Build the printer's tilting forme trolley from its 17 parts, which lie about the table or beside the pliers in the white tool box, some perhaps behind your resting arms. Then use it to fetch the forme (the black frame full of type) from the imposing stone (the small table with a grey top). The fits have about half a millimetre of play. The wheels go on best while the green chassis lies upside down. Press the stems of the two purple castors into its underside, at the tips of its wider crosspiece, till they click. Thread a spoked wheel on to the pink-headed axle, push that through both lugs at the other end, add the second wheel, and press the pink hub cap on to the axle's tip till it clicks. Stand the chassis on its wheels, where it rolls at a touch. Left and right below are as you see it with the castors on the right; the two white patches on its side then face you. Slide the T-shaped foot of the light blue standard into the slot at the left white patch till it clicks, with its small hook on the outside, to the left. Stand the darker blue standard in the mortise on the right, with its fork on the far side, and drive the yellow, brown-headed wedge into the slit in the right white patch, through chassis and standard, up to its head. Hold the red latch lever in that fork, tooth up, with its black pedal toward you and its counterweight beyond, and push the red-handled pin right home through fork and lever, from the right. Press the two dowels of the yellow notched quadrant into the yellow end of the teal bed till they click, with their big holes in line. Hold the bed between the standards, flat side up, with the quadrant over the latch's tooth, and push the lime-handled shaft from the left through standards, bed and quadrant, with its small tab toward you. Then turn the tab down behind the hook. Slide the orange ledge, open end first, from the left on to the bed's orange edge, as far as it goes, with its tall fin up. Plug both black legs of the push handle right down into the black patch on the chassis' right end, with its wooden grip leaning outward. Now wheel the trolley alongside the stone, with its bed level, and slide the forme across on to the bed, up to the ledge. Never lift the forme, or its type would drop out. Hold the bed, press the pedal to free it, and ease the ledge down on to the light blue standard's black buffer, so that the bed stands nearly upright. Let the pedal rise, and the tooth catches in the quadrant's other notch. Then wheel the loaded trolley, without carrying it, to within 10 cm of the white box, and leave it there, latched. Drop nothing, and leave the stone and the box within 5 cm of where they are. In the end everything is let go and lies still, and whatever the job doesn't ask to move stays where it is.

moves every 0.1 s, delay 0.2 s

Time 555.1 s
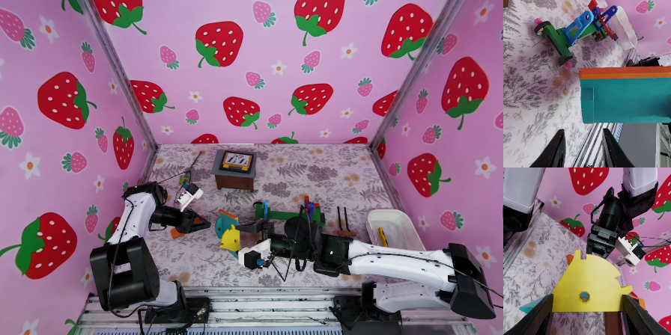C551 R488658313406527522497431572067 L461679334581558508550438439035

L484515541505497511500
L486514537505497510500
L485514539506497510500
L485515540506496510500
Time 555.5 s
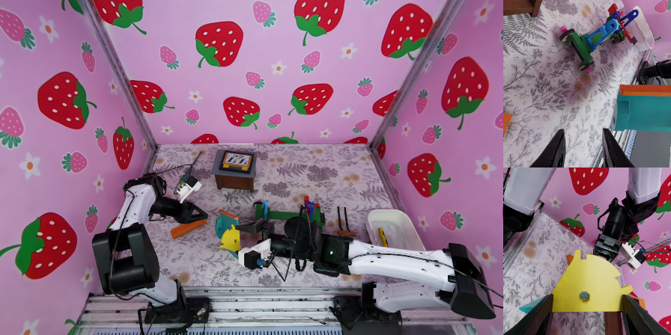C551 R488658313406527522497431572067 L456683345576564512557444439035

L484515544506496511500
L483515546507495511500
L483515547507495511500
L483515547507495510500
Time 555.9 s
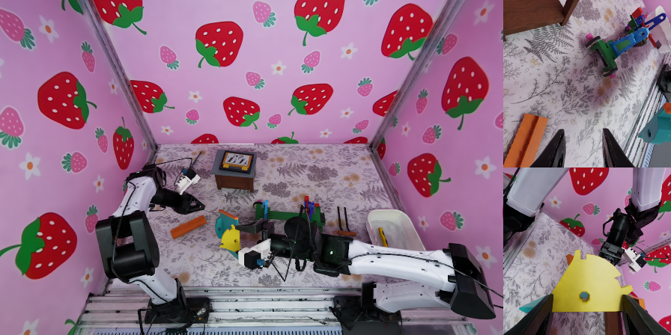C551 R488658313406527522497431572067 L451687356569570517563452440035

L483515548508494510500
L484514549508494510500
L484513548508494510500
L484512550509493510500
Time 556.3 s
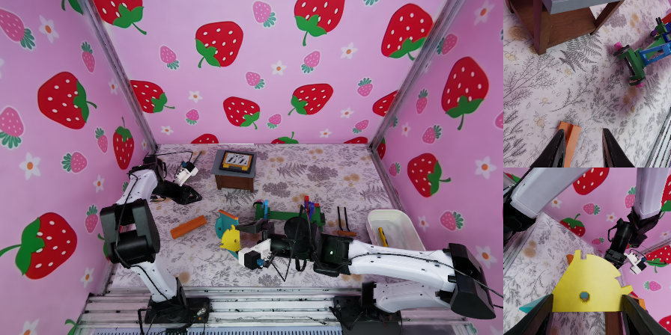C551 R488659313406527522497431572067 L445692368562575523570460441035

L483513551509492510500
L483512550509492509500
L483511552509492509500
L483511553510492509500
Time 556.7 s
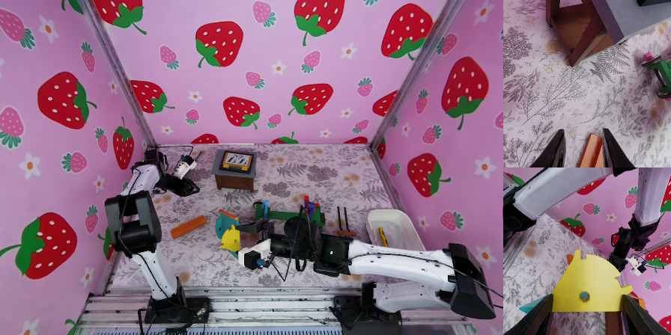C551 R488659313406527522497431572067 L440697381553579530577469444035

L483510552510491509500
L483510552511491509500
L483509553511490508500
L483508554512490508500
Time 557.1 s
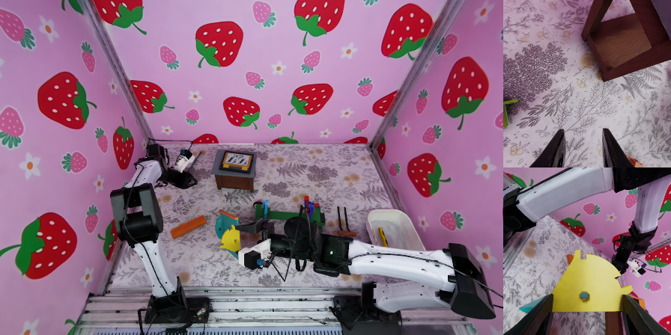C551 R488659313406527522497431572067 L434701393545581538583479448035

L483507555513489508500
L483506555513489508500
L484504553513490507500
L488501543511492505500
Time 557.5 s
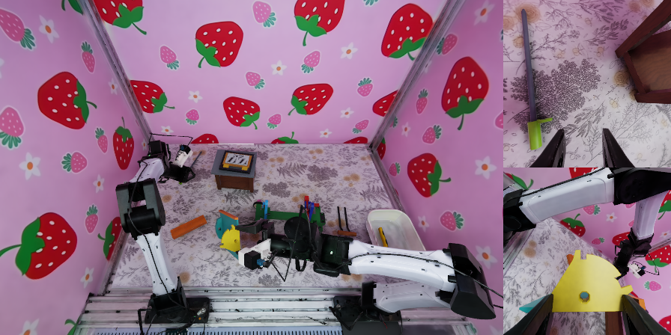C551 R488659313406527522497431572067 L429706406535581546588488454035

L490499538511492505500
L491498534510493504500
L492498534510493504500
L493499531510494503500
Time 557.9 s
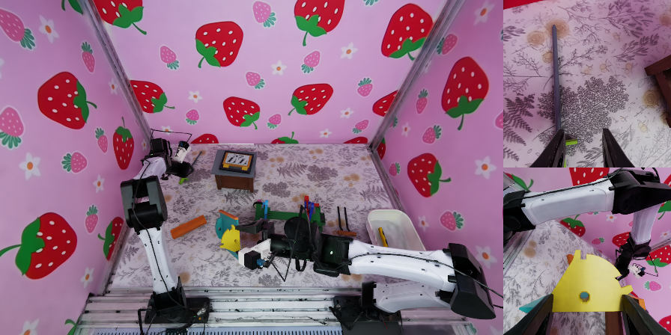C551 R488659313406527522497431572067 L424708417527580554592495461035

L495499527509495503500
L497497525509495503500
L497495525509496503500
L498495524508496502500
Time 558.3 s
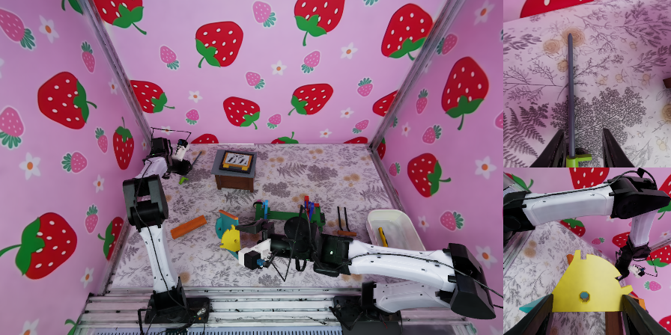C551 R488659313406527522497431572067 L422710421523579557593498464035

L498495524508496502500
L498496522508496502500
L500496519507497502500
L501496517507498501500
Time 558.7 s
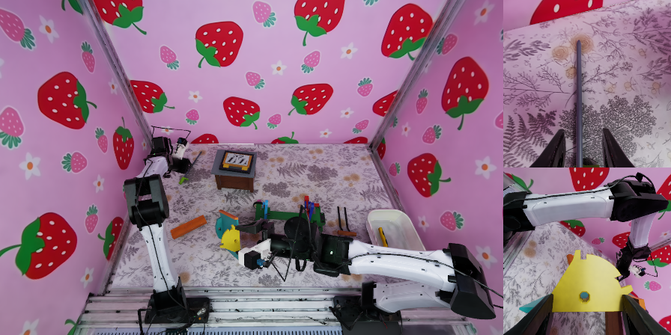C551 R488659313406527522497431572067 L421710424521577560594500467035

L502495515507499501500
L502494514506499501500
L502495514506499501500
L502495513506499501500
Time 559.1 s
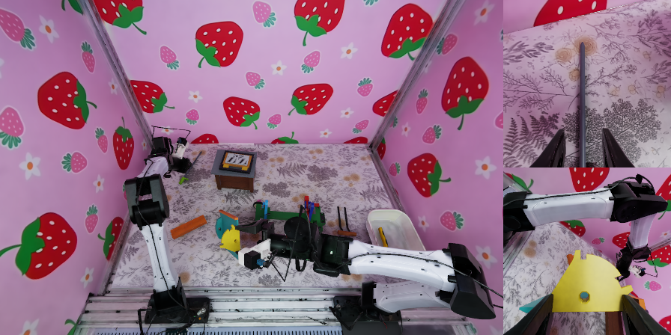C551 R488659313406527522497431572067 L420710425520577561595501468035

L502496512505499501500
L501496509504499501500
L500497506
L498498503
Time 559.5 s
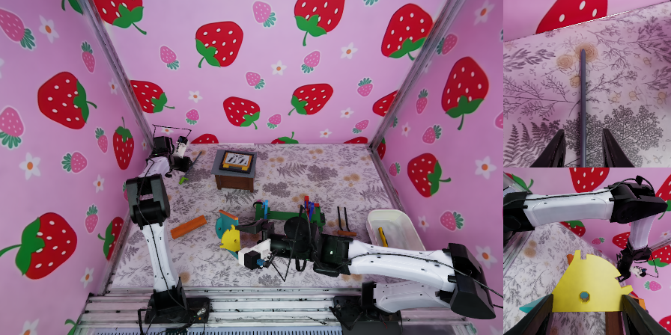C551 R488659313406527522497431572067 L421710427519575563595503468035

L499499501
hold
hold
hold
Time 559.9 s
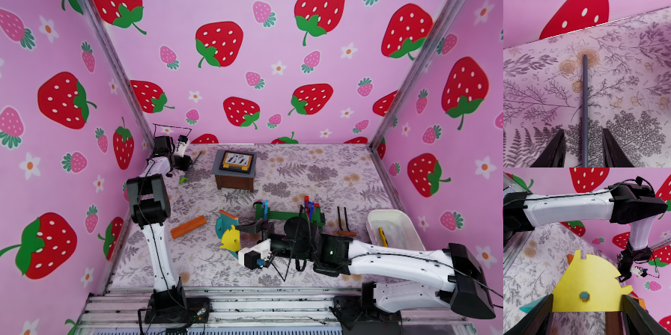C551 R488659313406527522497431572067 L421709429518574565595504469035

hold
L500503500
L501506501
L501509502
L502510502
L502507502
L502506503
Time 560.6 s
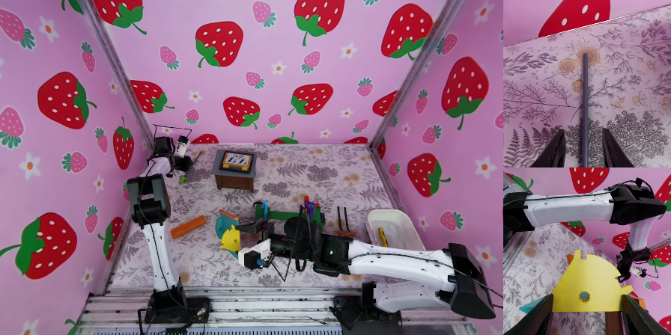C551 R488659313406527522497431572067 L421711429518574565595504469035

L503507503
L503509503
L503510503
L503508503
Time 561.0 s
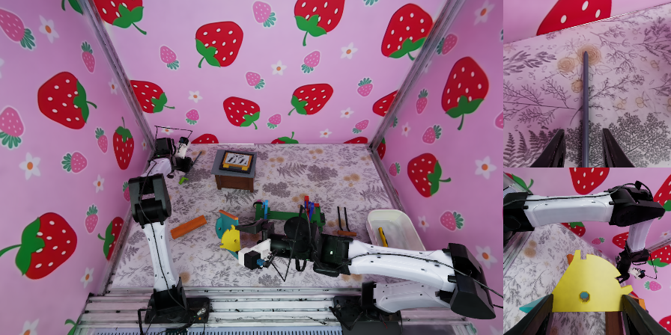C551 R488659313406527522497431572067 L421713430518574565595504469035

L502507503
L502507504
L502507505
L502508505
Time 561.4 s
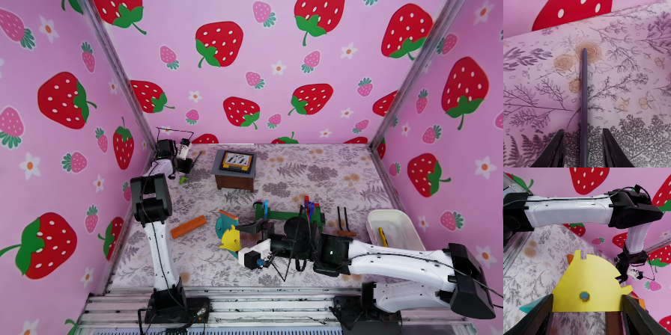C551 R488659313406527522497431572067 L422716430518574565595504469035

L502506504
L502505504
L502505504
L503506505
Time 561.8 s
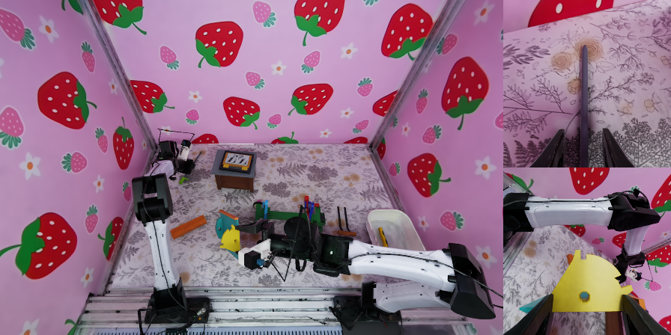C551 R488659313406527522497431572067 L422719431518574564595503469035

L503508505
L503507504
L502503503
L501500502
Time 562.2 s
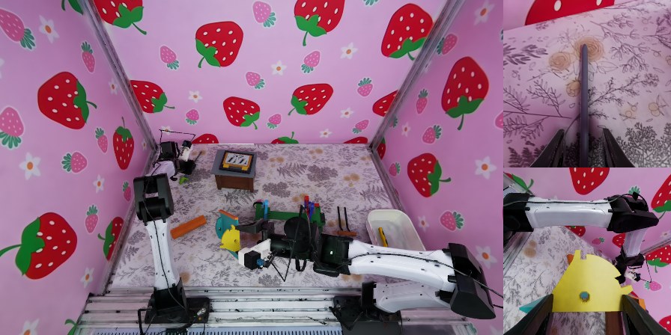C551 R488659313406527522497431572067 L422721432518574565595504469035

hold
hold
hold
L501500501499500500465
L501500501499500500465
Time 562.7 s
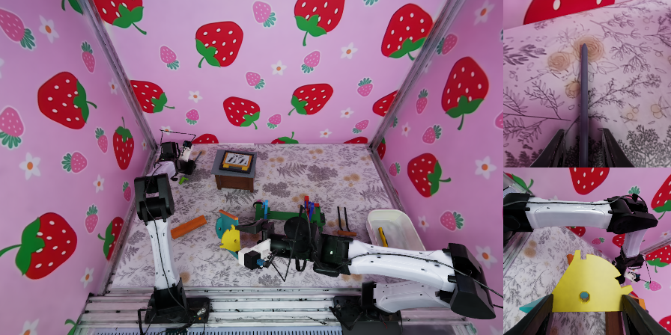C551 R488659313406527522497431572067 L422721433518574565595504469035

L501501499499500500487
L501503497498500500494
L500503496498500500494
L500503497498500500494
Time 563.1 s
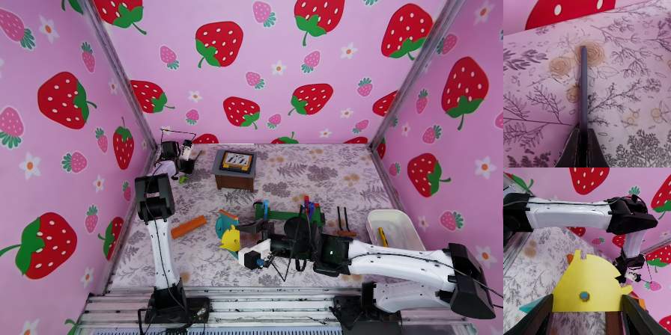C551 R488659313406527522497431572067 L423721434518574565595504469007

L500502497
L500501498
L500501498
L500501498
L500501498
L500501498
L500501498
L500501498
L500501498
L500501498
L500501498
L500502498
L500501498
L500501498
L500501498
hold
R499485501 L500496499
R498470501 L500491499
R498468501 L500490500
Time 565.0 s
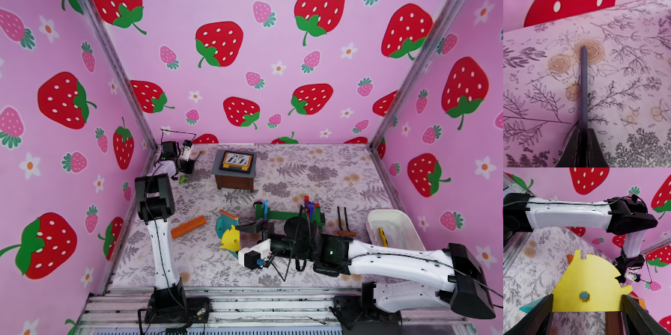C551 R488659313406528522497431572067 L423721433518574565595504469007

R501464506495502501490 L500484500
R506471511489504499490 L500477500
R510483517482506496490 L504469500501503501494
R512493520477508496490 L508461501501506501494
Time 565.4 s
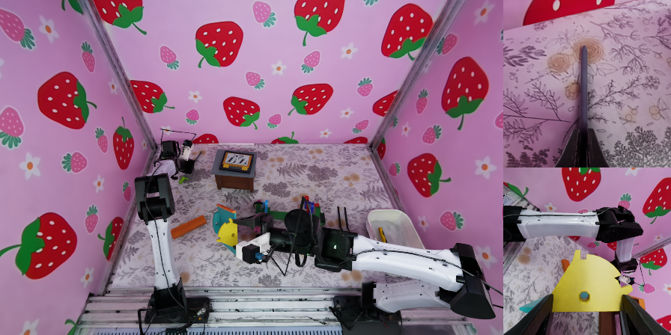C551 R487649313406526522498432573067 L423721433518575563595503469007

R512508520474508496490 L513455501502509502494
R512518517472508495490 L517449503505512503494
R511519515471508496490 L520446503506513503494
R511514515472508498490 L521442503507514502494
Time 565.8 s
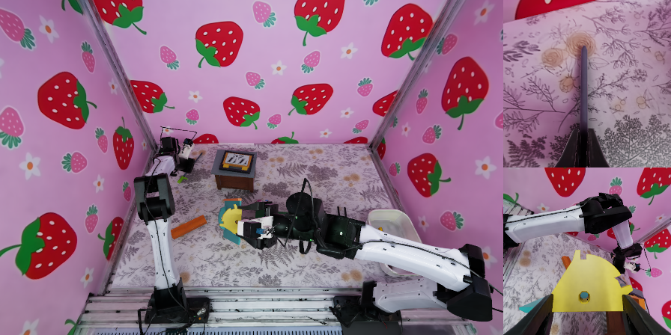C551 R490645320409532526505447585067 L424717430520580557594501466007

R511510514472509500490 L521439503508514501494
R512508514473509501490 L520438501509514501494
R512508513473510501490 L520439499509514500494
R512508512473510501490 L521441497508515500494
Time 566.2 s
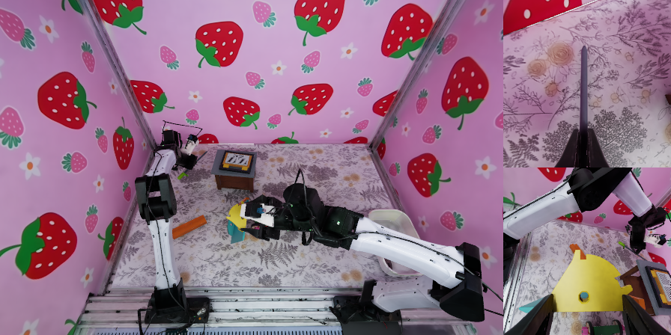C551 R494651327414543526516473595067 L430709428524582551589502454007

R513508512473510501490 L522442496508515500494
R513508511473511502490 L522443494508515500494
R514508510473511502490 L522446491508514499494
R514508509472511502490 L522446490508514499494
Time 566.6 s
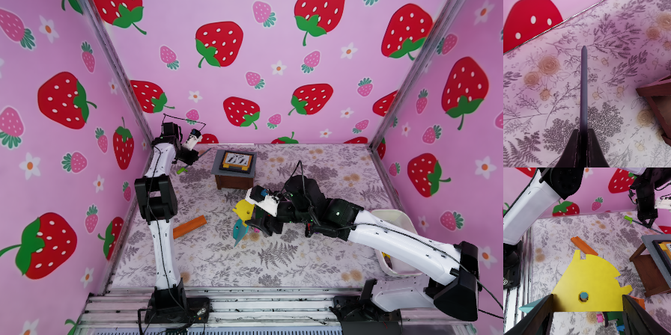C551 R497654332417548527527494596067 L433700426528583548584503446007

R514507509472511502490 L521446490508513499494
R514507509473512502490 L520445492509513499494
R515507507473512502490 L519448492509512498494
R515507506473512502490 L517452492509511498494
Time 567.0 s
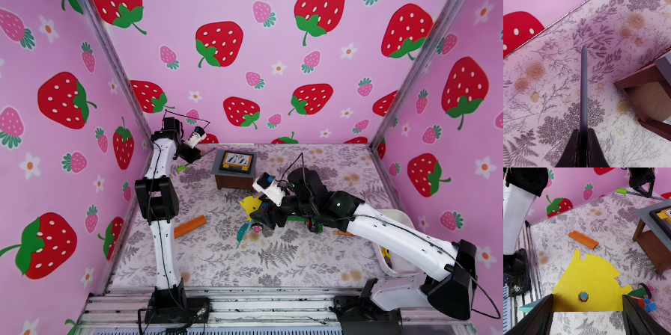C551 R502657337420554526540517590067 L438693421532584543577503437007

R516507505473512503490 L516456492508510498494
R516507505473512503490 L515458492509509498494
R516507503473512503490 L516457493509509497494
R515506503472513503490 L517458491509510497494
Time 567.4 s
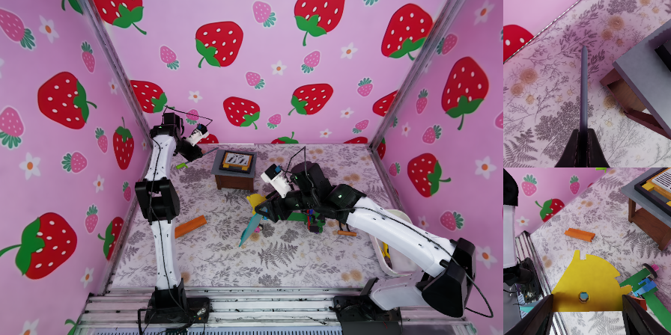C551 R506659342423558525553537577067 L441687417535585540572502431007

R515505502472513503490 L518458490509510497494
R515505502472513503490 L518457488509511497494
R515504500474512503490 L519455488509511497494
R514504498476511503490 L521456486509512496494
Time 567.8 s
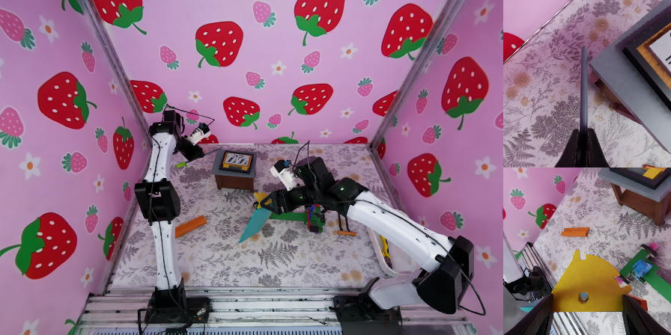C551 R511661345425562524562553557067 L444682414538585537568502426007

R512503496479509503490 L523460484507512495494
R507502494484505503490 L518468490507509496494
R505501494486504503490 L513471494508508496494
R505500494487503503490 L511472496509507496494
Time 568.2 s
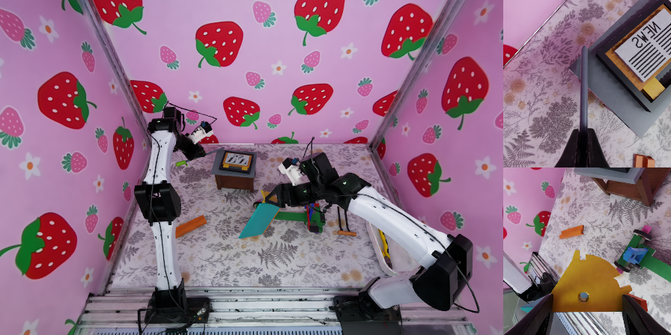C551 R515662348427565522568563538067 L448677409541585534561502421007

R506500496487503502490 L511471497509507496494
R506500496487503502490 L512471496509507496494
R506500496488503502490 L513472496509507496494
R506501494488503502490 L513471497509506496494
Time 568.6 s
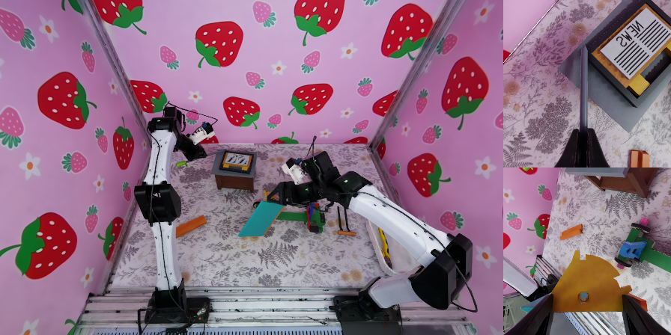C551 R516663349427565521568567529067 L449676407543585531558501418007

R504500494490502502490 L512472498509505496494
R503500493492500502490 L510475500509504496494
R501499493493499502490 L508477502509503496494
R501499493494499501490 L507478503509503496494
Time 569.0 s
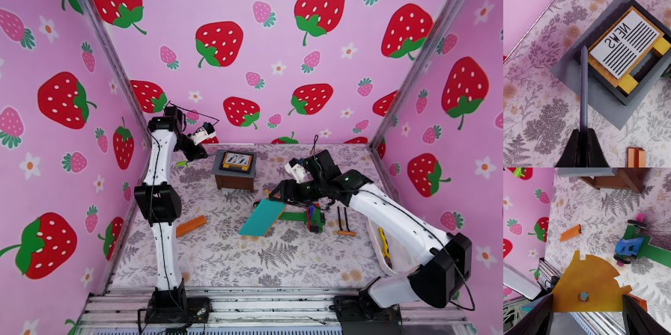C551 R518663349428566520569569522067 L450674405544585530555501417007

R501499493494498501490 L507478506509503496494
R501499493495498501490 L507477507510503496494
R501499494496498501490 L506479506509502497494
R501500495497499501490 L504483505507502498494
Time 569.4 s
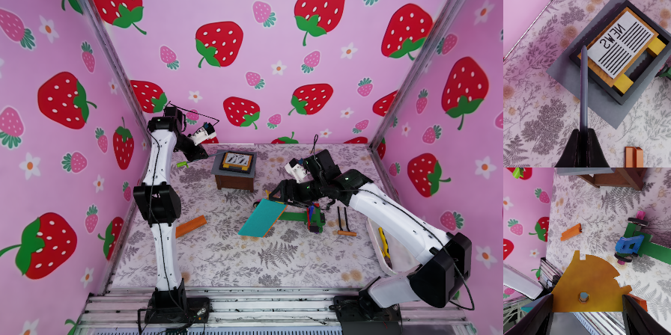C551 R518663349427566519569570520067 L451673404545584530554501416007

R501500497 L503489503504501499494
L501498502
L500504501
L499507500
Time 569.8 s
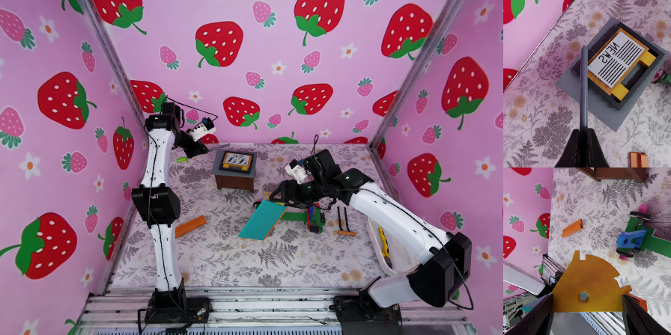C551 R518663348427566516568571518067 L452667405548580536553507415007

L499507500
L499507500
L499507500
L499507500
L499507500
L499506501
L499505501
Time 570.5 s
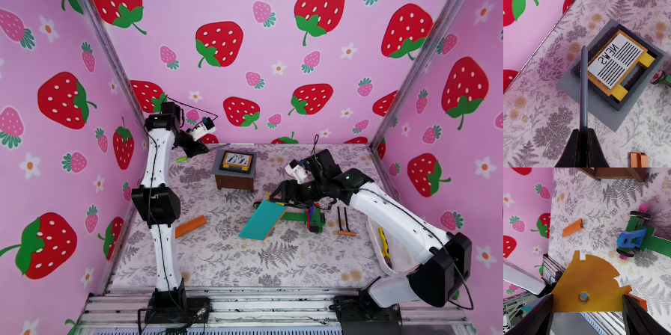C551 R518663347426566516568571518067 L452667405548580536553507415007

L500504500
L500501499
hold
hold
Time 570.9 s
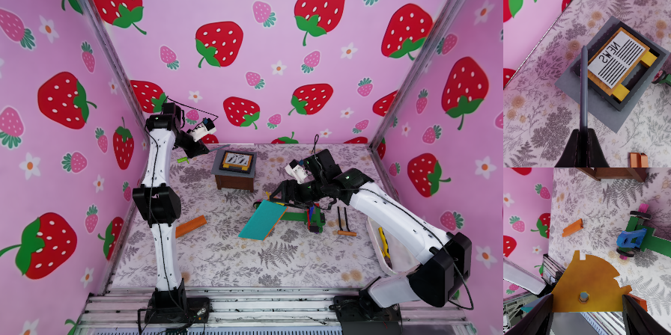C551 R518663347427566516568571518067 L452668406548581535553505415007

hold
R505500502494505500490 L504497493501503500494
R510502505488510501490 L509495487501507500494
R514502506482513502490 L513492482502510500494
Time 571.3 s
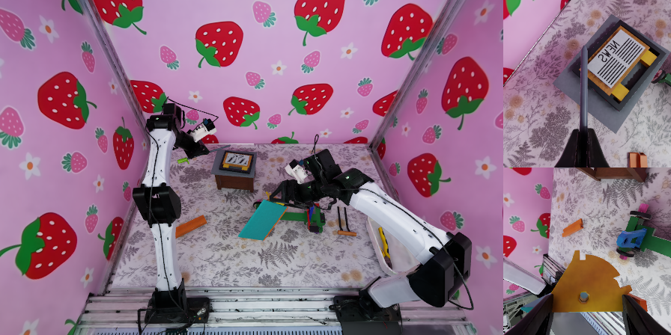C551 R518663348427566516568571518067 L453669405548581534552504415007

R515503505479515502490 L515484480504512499494
R513504503476515503490 L516484477504513498494
R512506501475515503490 L517486476504513497494
R513507500474515503490 L517491475503513497494
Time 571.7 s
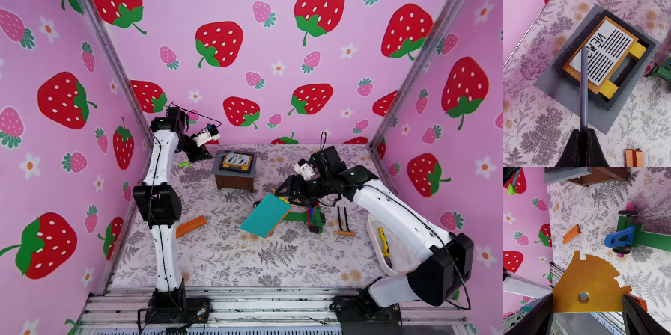C551 R523662351428567518567574498067 L456672401550582528545503411007

R513506499474515503490 L517493477503513496494
R513505499474515504490 L516493480505512496494
R512504498474515504490 L514493482505511496494
R512504498473515504490 L513493483505510496494
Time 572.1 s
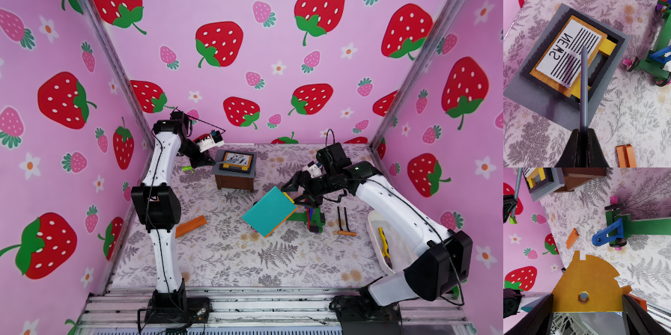C551 R528663353428568516563573472067 L460674394553582520534501406007

R512504497473515504490 L513492485505510495494
R512504497473515505490 L512492484505509495494
R512504495473515505490 L512493484504509495494
R512503495472515505490 L512493483504508495494
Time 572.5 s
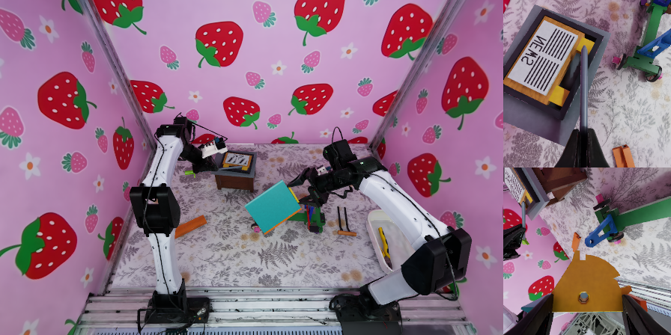C551 R533663356428568514553566447067 L463676389556581516526501403007

R511503495472515505490 L512493483505509495494
R511502495472515506490 L513495480504509495494
R511502494472515506490 L513495480504509494494
R511501494472515506490 L514497477504510494494
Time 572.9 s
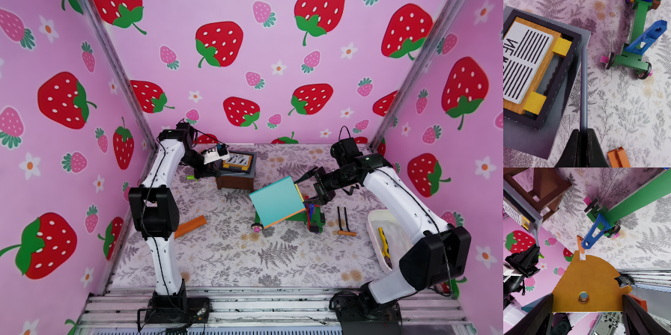C551 R538663357427568512539555426067 L465679384558580511518500402007

R511500494472515506490 L514499475504511493494
R510501493471515507490 L514499473504511493494
R510502493471515507490 L514499473505511493494
R510504493471515508490 L514499473505510493494
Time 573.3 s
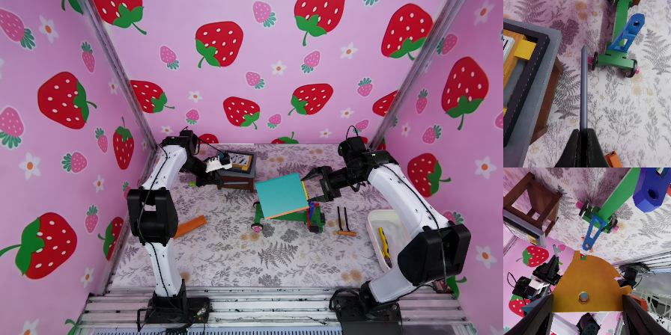C551 R543663359426567511522539411067 L468682376561579505509499400007

R509505493471515508490 L514499473505510493494
R508511493473513508490 L515500476504509493494
R506518492474512508490 L515500479504508493494
R502526490479507506490 L516500487503505494494
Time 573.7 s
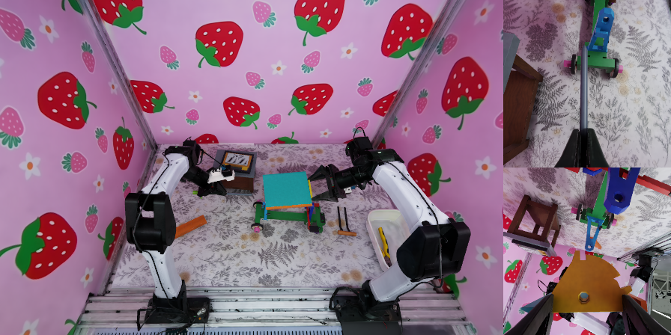C551 R548663360424565510504521402067 L472686367564577500499500400007

R499531489484504505490 L515498493503503495494
R496530491489501504490 L514495498503501495494
R496521493492500504490 L510493499503500496494
R496516495494499503490 L508492499502499496494
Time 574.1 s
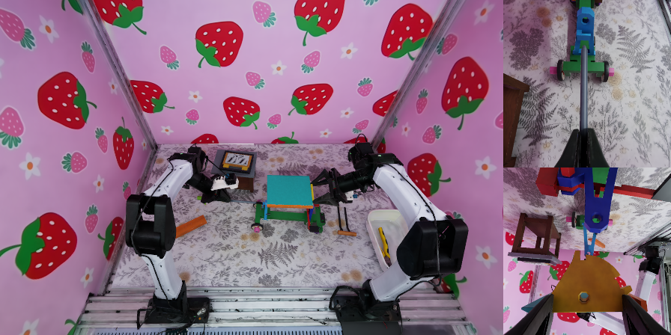C551 R550669360423563508495507400067 L476690363565576497493501400007

R496515494494499503490 L507491499501499496494
R496517492493499503490 L507492498500499496494
R497519491492499503490 L507492497500499496494
R496517491492499503490 L507493496499499496494
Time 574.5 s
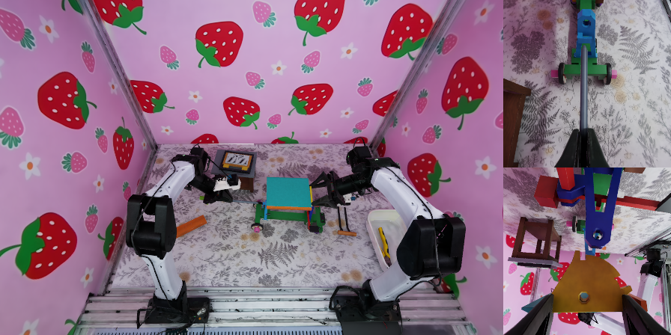C551 R550673360423563509494507400067 L477690364566575498493504400007

R496517492492499503490 L507493496499499496494
R497517492492499503490 L508492497500499496494
R497514491492499503490 L506492497500499496494
R497511490492499503490 L505491497500499497494
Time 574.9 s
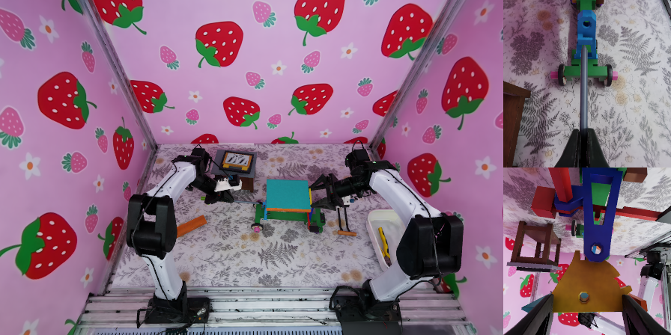C551 R550676360423563509494507400067 L478691364566575498493504400007

R497509490493499503490 L504490497500499497494
R497508490492499503490 L504490497500499497494
R497508489492499503490 L503490496499499497494
R497507491493499502490 L503490496499499497494
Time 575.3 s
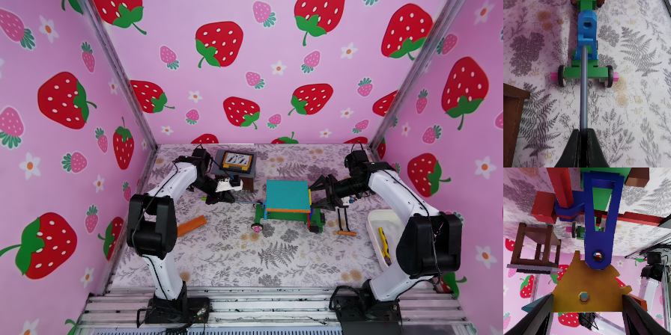C551 R550677360423563509494507400067 L479692364566575498493504400007

R498505492495499502490 L503491496499499497494
R499502495496499501490 L502494497
R499500496 L501498497
L500500497
